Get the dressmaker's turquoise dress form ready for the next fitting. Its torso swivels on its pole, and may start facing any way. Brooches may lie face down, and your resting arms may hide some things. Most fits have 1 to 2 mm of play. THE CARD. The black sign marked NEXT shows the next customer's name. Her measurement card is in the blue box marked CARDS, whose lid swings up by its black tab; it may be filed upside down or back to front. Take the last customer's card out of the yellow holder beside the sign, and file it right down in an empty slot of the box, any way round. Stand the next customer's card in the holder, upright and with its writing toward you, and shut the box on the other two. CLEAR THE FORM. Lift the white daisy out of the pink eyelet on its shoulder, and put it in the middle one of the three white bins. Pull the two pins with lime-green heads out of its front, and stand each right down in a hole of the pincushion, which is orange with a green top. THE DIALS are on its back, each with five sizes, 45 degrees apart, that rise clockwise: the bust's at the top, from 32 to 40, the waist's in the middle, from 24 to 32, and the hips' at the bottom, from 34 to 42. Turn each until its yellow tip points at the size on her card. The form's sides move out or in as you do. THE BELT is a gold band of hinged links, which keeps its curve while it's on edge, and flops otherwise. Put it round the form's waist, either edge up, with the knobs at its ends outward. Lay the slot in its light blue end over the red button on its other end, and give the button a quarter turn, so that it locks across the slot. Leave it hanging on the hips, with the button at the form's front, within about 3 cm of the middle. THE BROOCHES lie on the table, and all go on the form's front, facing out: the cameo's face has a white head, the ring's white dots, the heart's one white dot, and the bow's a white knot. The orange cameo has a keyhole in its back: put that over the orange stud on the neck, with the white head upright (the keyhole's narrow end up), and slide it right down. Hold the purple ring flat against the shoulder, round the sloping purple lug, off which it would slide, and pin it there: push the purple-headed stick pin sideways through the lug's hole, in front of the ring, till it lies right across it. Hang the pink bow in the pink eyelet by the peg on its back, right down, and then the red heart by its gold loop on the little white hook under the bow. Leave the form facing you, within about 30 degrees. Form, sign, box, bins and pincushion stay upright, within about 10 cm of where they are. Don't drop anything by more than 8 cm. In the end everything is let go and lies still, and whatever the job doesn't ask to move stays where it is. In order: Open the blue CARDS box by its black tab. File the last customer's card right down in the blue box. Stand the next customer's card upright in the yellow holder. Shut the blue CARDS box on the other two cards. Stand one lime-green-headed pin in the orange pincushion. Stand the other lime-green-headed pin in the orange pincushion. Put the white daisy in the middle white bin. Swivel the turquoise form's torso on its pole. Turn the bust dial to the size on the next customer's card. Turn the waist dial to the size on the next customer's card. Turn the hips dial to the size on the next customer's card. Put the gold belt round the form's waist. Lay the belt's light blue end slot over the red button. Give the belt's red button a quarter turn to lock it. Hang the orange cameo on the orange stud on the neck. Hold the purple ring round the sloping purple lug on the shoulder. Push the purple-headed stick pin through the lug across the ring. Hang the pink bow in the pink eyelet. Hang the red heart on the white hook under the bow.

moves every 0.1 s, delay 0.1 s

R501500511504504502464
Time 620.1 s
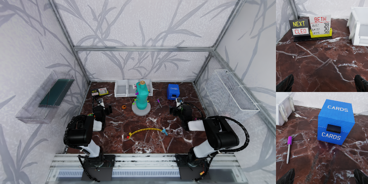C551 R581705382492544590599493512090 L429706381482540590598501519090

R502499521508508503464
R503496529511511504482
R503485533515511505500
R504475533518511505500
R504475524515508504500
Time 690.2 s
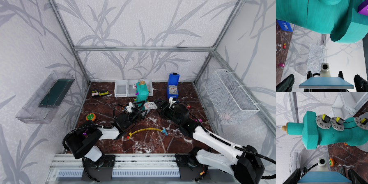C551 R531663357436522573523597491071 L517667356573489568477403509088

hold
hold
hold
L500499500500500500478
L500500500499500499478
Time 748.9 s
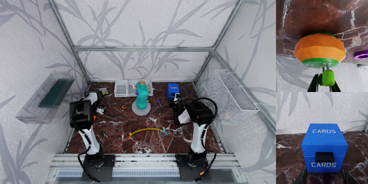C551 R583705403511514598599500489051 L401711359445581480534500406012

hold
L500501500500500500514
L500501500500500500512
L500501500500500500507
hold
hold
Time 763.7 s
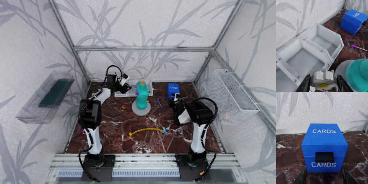C551 R583705403511514598599500489051 L485683415568551553564492424037

L500521529491480509490
L504518530490477511490
L507517526489476512490
L509510518488475512490
L510504512487474513490
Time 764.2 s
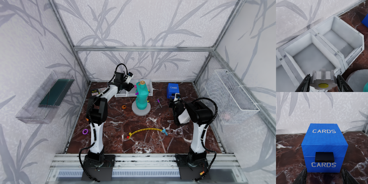C551 R583705403511514598599500489051 L490689425548564560580496440037

L504509508489478510490
L498516504491483507490
L492525501492488504490
L489524504494490503490
L493515506497492502490
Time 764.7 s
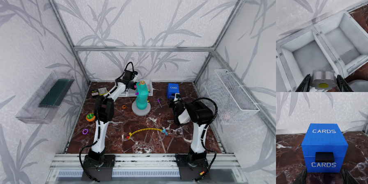C551 R583705403511514598599500489051 L495694426532574559588499453037

L497507507499494501490
L499502508500495500490
L500503508501495500490
L500505506500496500490
L500504504500496500490
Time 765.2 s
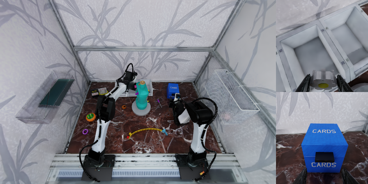C551 R583705403511514598599500489051 L494697428528575559590500457037

L501501504
L500498504
L500497504
L500497504
L500497504
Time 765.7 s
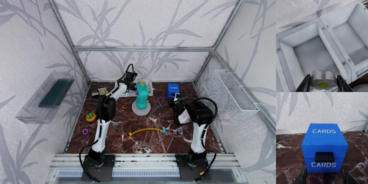C551 R583705403511514598599500489051 L494698428527576560591500458037

L500498503
hold
hold
hold
hold
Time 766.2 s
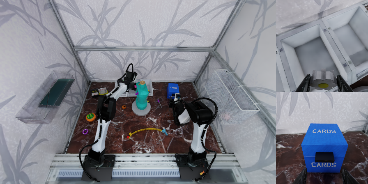C551 R583705403511514598599500489051 L494698429527575560592500460037

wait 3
L501511504
L501522508
L501533511
L500536510
L499526508
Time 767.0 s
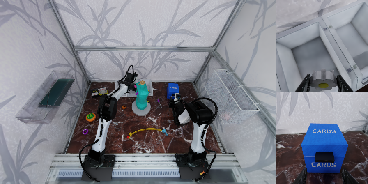C551 R583705403511514598599500489051 L495706431527576560592500460037

L501518507
L502512507
L502512507
L501510505
L501508505
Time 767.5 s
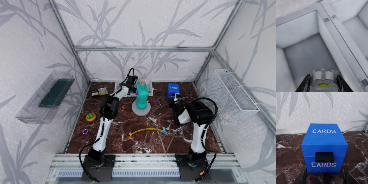C551 R583705403511514598599500489051 L495714433526576559592500460037

L501504506
L501505506
L501507505
L501509504
L500508504
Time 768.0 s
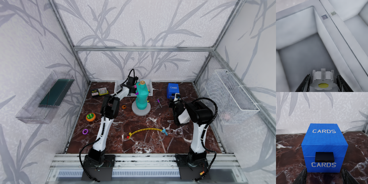C551 R583705403511514598599500489051 L496716434527575560591500459037

L500504504
L499501503
L498500502
L498500502
L498500502
L498500502
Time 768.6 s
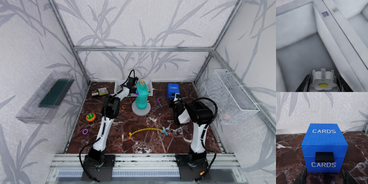C551 R583705403511514598599500489051 L497717435527575560591500460037

hold
hold
R500500500500500500478 L500500500500501500514
R500500500500500500478 L500500500500501500509
R500500500500500500489 L500500500500501500505
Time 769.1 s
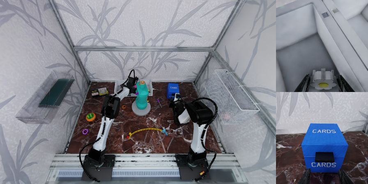C551 R583705403511514598599500489030 L497717435527575561592499460044

hold
hold
hold
R495494498498494503500 L496487495
R489489495496488507500 L492473491
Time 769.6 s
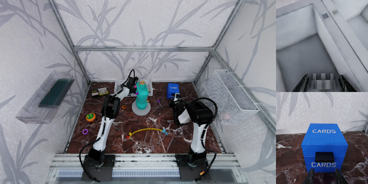C551 R583705403510515598599500490030 L497717435527575561592499460043

R489488495496488507500 L491471490
R485483494496485509500 L489458485
R481487493494482510500 L488445482
R483493492493484508500 L489444485
R481492491493483509500 L489438487503499498500
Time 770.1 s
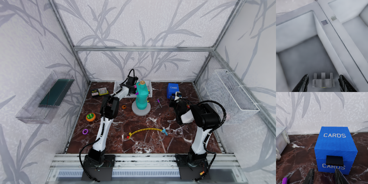C551 R578699401494518598600509505030 L495713432527577558591500458044

R478493490492481510500 L488439486503500498500
R481495491493484509500 L489455486
R480491490493482510500 L490456493502506496500
R478489490493480510500 L492453501504511493500
R482488492494483509500 L494456503504511493500
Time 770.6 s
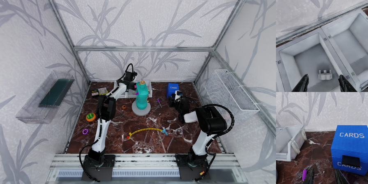C551 R571697398471524593595521524030 L493697431531573560589500455044

R481483493495483509500 L494447499507513491500
R479482493495482510500 L496448489506515491500
R481482493495483509500 L498451483505515491500
R481481492496483510500 L496442477507515491500
R481481491495483510500 L495437472508515491500
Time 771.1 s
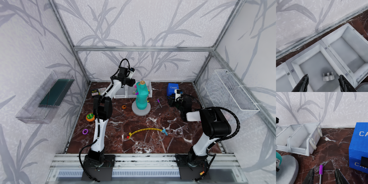C551 R565693396452525584586532540030 L490684432546566560582496443044

R481481491495483510500 L495439468508515491500
R481479491496482510500 L496441465508515491500
R481478491496482510500 L496445462507515491500
R482478490496482509500 L497449461507515491500
R481478490495482509500 L498450458507515491500
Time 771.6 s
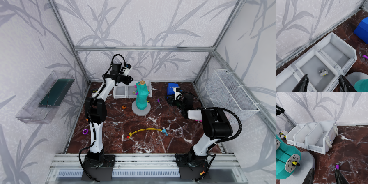C551 R559688394434523571572544553030 L487667423560556557572494430044

R482478489495482510500 L499451455507515491500
R482479489495482510500 L500452455507515491500
R482481488495482510500 L503454452508515491500
R481482488494482510500 L504458449508516490500
R481485488493482509500 L506461448507516490500
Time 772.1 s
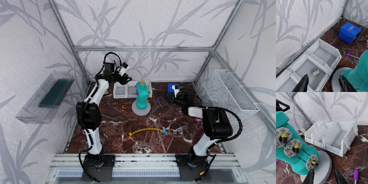C551 R552681391419517556555553564030 L486655410572547550560494420044

R480488488492481509500 L511465449509517490500
R481490488492481509500 L516469448510518490500
R482491488492481509500 L519475449509518490500
R481489487492481509500 L525482451510518489500
R481486488493481509500 L530488453511518489500
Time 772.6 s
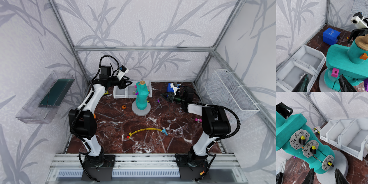C551 R547677388408511538536563568030 L489649395584536540545495411044

R482484488494481509500 L533493455510517489500
R478484489495481509500 L524488468508513491500
R476484490495482509500 L512482480507508493500
R476485490496483508500 L504479486505504495500
R479487493497488506500 L501483487503503496500
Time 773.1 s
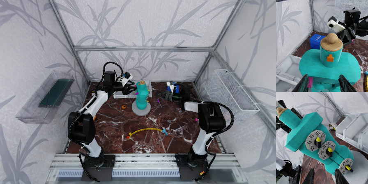C551 R539673386402503518515571568030 L498651387591528531532500405044

R484489496499493503500 L500485486501502497500
R486492499500496502500 L500487486501502497500
R488495501 L500489488501502498500
R489497503 L501494492
R490499504 L501500497
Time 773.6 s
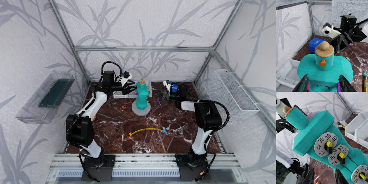C551 R533670384401500511508572569030 L498646384592524530530502405044

R490499504 L500504500
R492499505 L500504501
R495500506 L500503501
R497500506 L500503501
R499501506 L500503501
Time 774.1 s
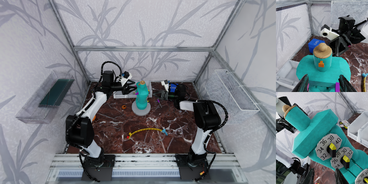C551 R531670384401500510507572569030 L498646383592524530530501405044

R499501505 L500503501
R499501505 L500503501
R499501504 L500503501
R499500503 L500503501
L500502501
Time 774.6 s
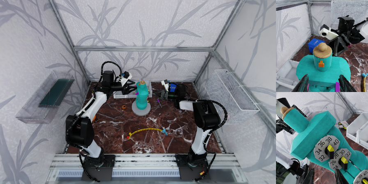C551 R531670385401499511508572569030 L498646383592524529530501405044

L500502501
L500502501
hold
hold
hold
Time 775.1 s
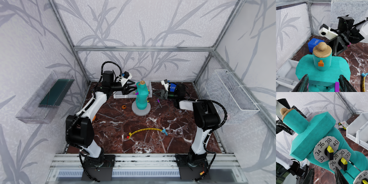C551 R530670385401500511508572569030 L498647383592524529530500405044

hold
hold
hold
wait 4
L510503505500500500521
L519505508500500500521
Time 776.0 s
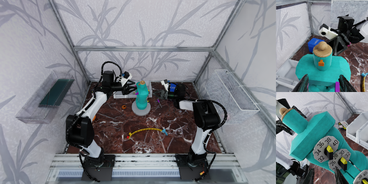C551 R530670385401500511508572569030 L498647383592525529530500405054

L518504509500499500510
L519499510
L516492511504498498500
L515489512505498498500
L512489510504498498500
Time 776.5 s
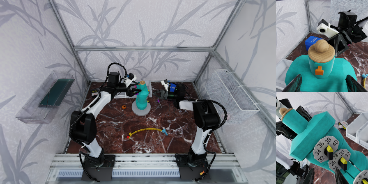C551 R530670385401500511508572569030 L506653385592527527529497404064

L510489509504498498500
L510490508503498498500
L511492508503498499500
L511493508502498499500
L510495508
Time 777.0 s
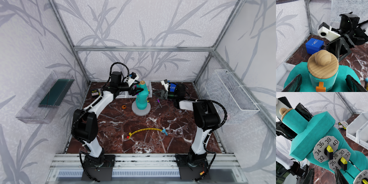C551 R530670385401500511508572569030 L509652387592526528530499404064

L509496507
L506496506
L504497505
L503497504
L502497504
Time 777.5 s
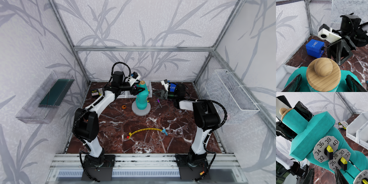C551 R530670385401500511508572569030 L511652388592525529530499405064

L502497504
L502497504
L502497504
L501497503
L500497501
L500498500
L500498500
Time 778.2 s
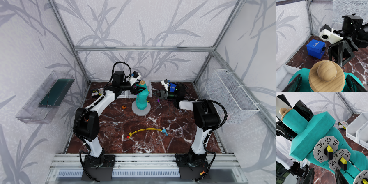C551 R530670385401500511508572569030 L512651389592525530531499405064

L500498500
L500498500
L500498500
L500498500
L500498500
L500498500
L500498500
L500498500
L500498500
hold
L500499499501500500470
L500499499501500500470
L500500499500500500484
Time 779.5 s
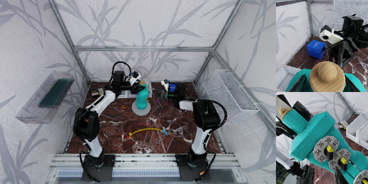C551 R530670385401500511508572569030 L512651388593525528530499404039

L498500502
L498500502
hold
L498499501501505500506
L497500501501511500500
L498500501501517500500
L498499500501520500500
L498499499501521500500
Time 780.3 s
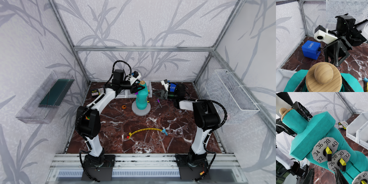C551 R530670385401500511508572569030 L512651388596525515516499401039

L498499498501521499500
L497499498501514499500
L498500498500508499500
L499500498500504499500
L499499499500503499500
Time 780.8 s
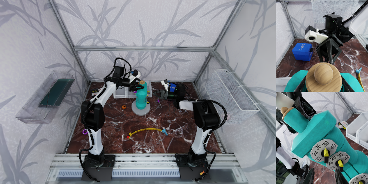C551 R530670385401500511508572569030 L512651388597526501501500400039

hold
hold
hold
hold
hold
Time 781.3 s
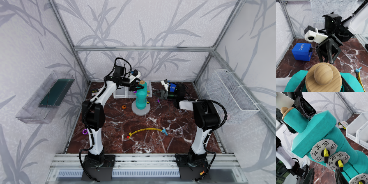C551 R530670385401500511508572569030 L512651388597526500500500400039

hold
hold
hold
hold
hold
